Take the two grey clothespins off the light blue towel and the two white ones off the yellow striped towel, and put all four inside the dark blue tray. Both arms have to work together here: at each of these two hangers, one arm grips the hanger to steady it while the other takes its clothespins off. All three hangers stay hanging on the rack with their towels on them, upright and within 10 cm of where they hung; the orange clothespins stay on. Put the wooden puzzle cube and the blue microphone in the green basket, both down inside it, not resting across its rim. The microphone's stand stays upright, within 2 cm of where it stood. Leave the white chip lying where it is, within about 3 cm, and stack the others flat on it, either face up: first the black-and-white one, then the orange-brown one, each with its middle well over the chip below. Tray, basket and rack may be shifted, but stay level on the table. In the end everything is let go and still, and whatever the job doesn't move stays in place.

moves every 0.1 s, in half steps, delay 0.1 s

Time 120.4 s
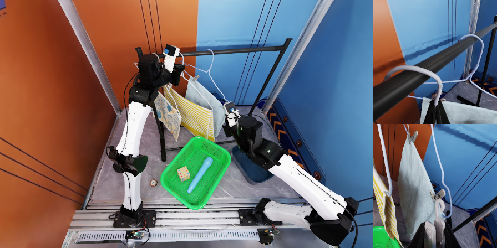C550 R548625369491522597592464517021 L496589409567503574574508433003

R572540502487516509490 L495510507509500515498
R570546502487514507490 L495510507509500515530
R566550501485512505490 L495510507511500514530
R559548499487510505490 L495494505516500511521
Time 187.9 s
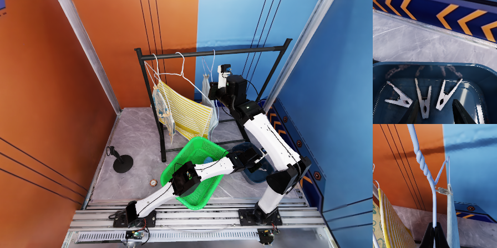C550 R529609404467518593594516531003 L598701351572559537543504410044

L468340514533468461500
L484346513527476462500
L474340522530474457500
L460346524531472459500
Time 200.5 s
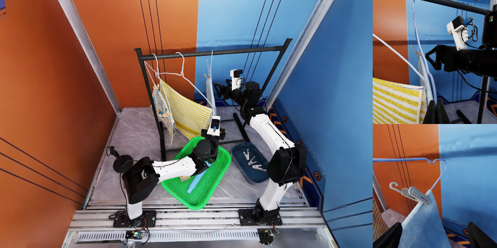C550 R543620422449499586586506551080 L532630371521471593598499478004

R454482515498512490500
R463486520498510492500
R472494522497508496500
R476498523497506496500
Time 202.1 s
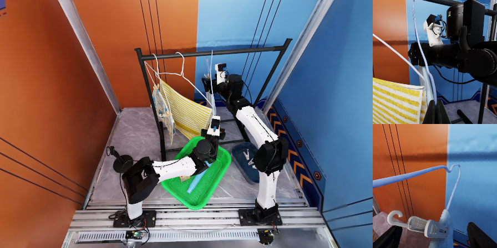C550 R530618432453501588588502547080 L532630372521471594598499478004

R491494498
R493494497
R498494498
R502494500
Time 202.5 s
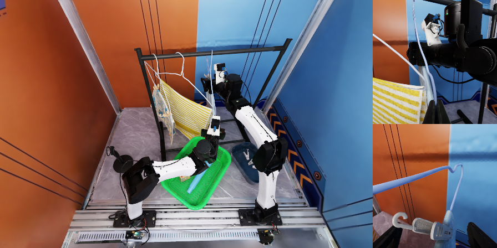C550 R529618431453502588588502547080 L532630372521471594598499478004

R502496500
hold
hold
hold
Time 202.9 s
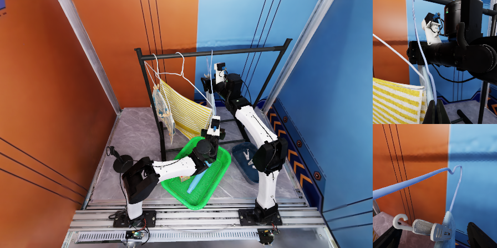C550 R529618431454502589589502546080 L532630372521471594598499478004

R507496505502508502493
R514494507503518504493
R516490509505522503486
R514488507505524505488
R514486507505526505486
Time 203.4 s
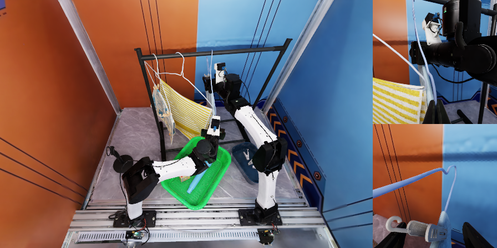C550 R530618432460502592592502540066 L532630372521471594598499478004

R516484507505526507489
R518482509507526507486
R518482511507528507488
R514486509505526507486
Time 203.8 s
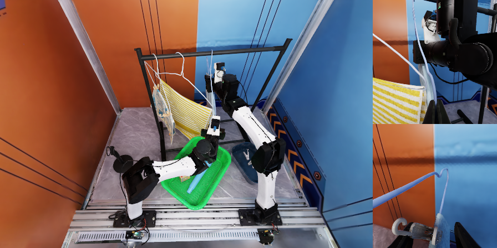C550 R531616433471500596596502529047 L532630372521471594598499478004

R512486510505522507488
R511486506505516507493
R511488504505510505500
R509488502505506505486
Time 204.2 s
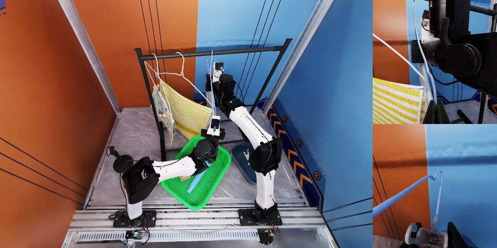C550 R532616434479499598598502521033 L532630372521471594598499478004

R507490503503504505493
R505490503503504505486
R504492501503502504487
R502494500503500504488
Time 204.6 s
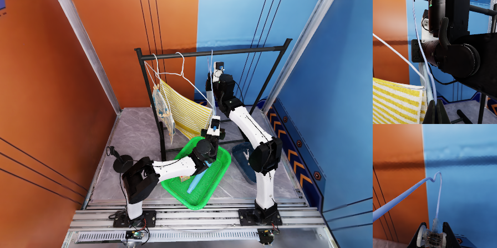C550 R532615434482498598598503519020 L532630372521471594598499478004

R502496500503500504489
R500496498500500502493
R500500498500500500493
R500500500499494515493
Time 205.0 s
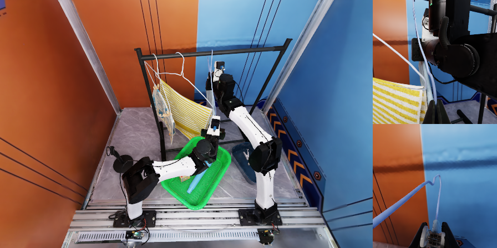C550 R533614434482496598598504518019 L532630372521471594598499478004

R502496498500490531490
R504498499500486539490
R505504497500484541490
R509496494500484539490
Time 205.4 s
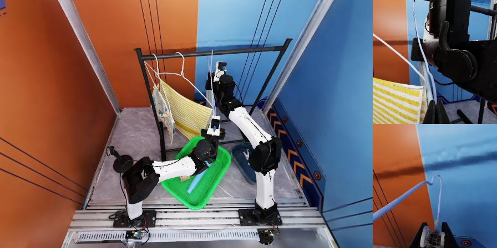C550 R532615435481494598597516520019 L532630372521471594598499478004

R511494492500484539490
R513500491496486533490
R514504489496486531490
R517498482494490522490
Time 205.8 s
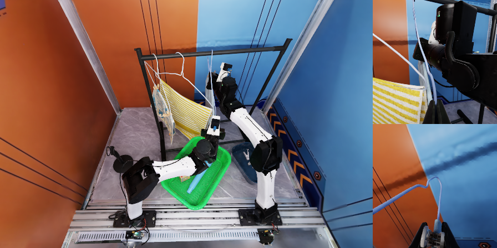C550 R534615435477488597590535526019 L532630372521471594598499478004

R518490478494492513490
R519482472495494505490
R522472467
R526464464
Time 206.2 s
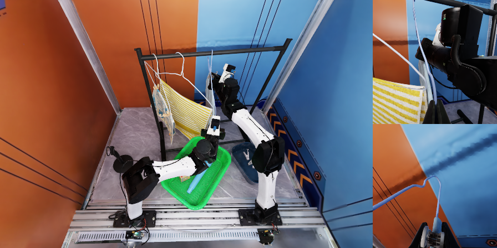C550 R535615434475488596586542528019 L532630372521471594598499478004

R529456462
R522464467
R513478475
R504490481
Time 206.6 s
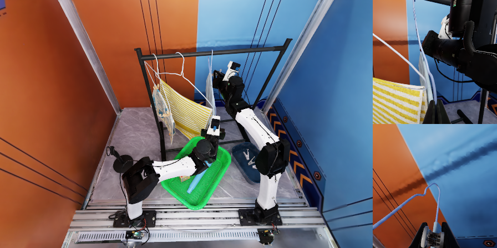C550 R539610432476487596586543527019 L532630372521471594598499478004

R503498485
R503496485
R503494485
R505492485
